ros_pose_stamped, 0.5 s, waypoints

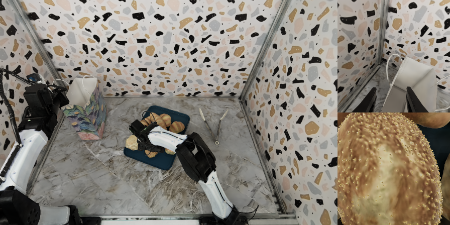R 355 4 29, 33 -5 -94, -11 -99 1, 85. L 424 397 352, 90 33 -28, 40 -90 20, 40. Camera -137 -64 879, 65 -2 -76, -1 -100 1
right_pose: {position: {x: 0.3551, y: 0.0042, z: 0.0290}, orientation: {x: 0.984, y: -0.054, z: 0.170, w: 0.016}}
right_gripper: {position: 0.0846}
left_pose: {position: {x: 0.4240, y: 0.3971, z: 0.3519}, orientation: {x: -0.769, y: -0.224, z: -0.597, w: 0.043}}
left_gripper: {position: 0.0401}

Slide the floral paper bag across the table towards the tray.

right_pose: {position: {x: 0.3547, y: 0.0035, z: 0.1049}, orientation: {x: 0.983, y: -0.055, z: 0.173, w: 0.015}}
right_gripper: {position: 0.0824}
left_pose: {position: {x: 0.4239, y: 0.3970, z: 0.3518}, orientation: {x: -0.770, y: -0.224, z: -0.596, w: 0.043}}
left_gripper: {position: 0.0400}
